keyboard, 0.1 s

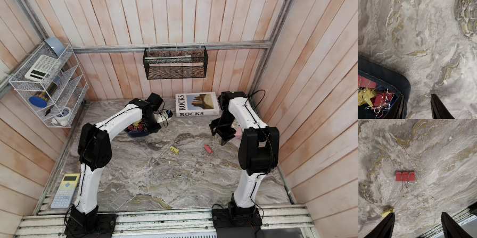R 180 720 467, -14 98 -11, 53 -2 -85, 62. L -145 765 567, 7 96 27, 46 21 -86, 33. Camera 857, -1 77 64, 100 2 0

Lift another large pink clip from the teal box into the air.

L> a10 f1 w8 e3 j1
